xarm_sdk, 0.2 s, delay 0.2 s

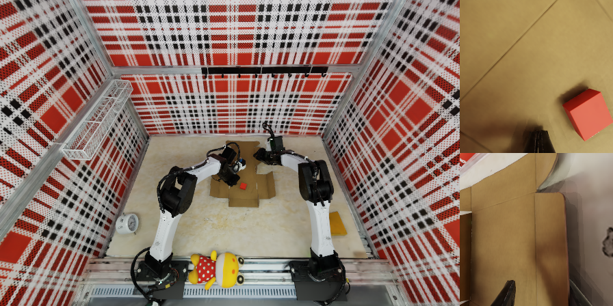R 563 -127 24, 53 47 -71, -4 -82 -57, 39. L 397 12 16, 9 -38 -92, -73 -66 20, 0. Camera -108 27 882, 63 1 -77, 0 -100 -1
right.set_servo_cartesian([563.2, -126.6, 24.3, -141.1, -24.1, -21.4])
right.set_gripper_position(370)
left.set_servo_cartesian([397.2, 12.1, 16.3, 168.1, -19.4, -44.0])
left.set_gripper_position(0)

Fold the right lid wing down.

right.set_servo_cartesian([566.1, -128.7, 26.1, -140.9, -25.1, -22.0])
right.set_gripper_position(376)
left.set_servo_cartesian([382.8, 25.9, -5.8, 168.5, -14.2, -43.8])
